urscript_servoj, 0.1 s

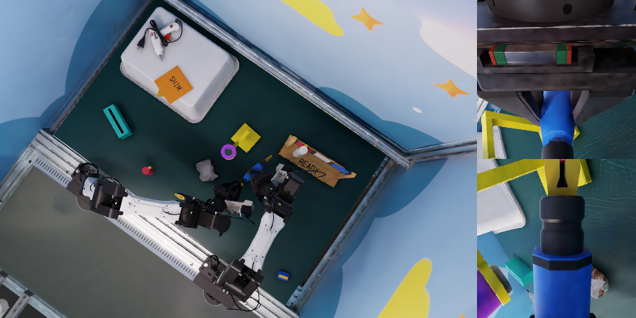R joints 4 105 77 -45 -47 40, 375 -158 139, 15 74 -65, -43 -55 -72, 26. L joints -68 121 91 -11 -50 20, 319 -143 161, 89 -16 -42, -44 -52 -73, 19. Camera 313 -144 1471, 6 4 -100, 58 -81 0
servoj([0.0760, 1.8254, 1.3448, -0.7932, -0.8191, 0.6999]) # right
rq_move(182) # right
servoj([-1.1822, 2.1039, 1.5922, -0.1964, -0.8688, 0.3438]) # left
rq_move(203) # left

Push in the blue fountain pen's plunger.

servoj([0.0815, 1.8116, 1.3351, -0.7985, -0.8343, 0.7052]) # right
rq_move(255) # right
servoj([-1.1635, 2.1218, 1.5899, -0.1719, -0.8545, 0.3630]) # left
rq_move(255) # left
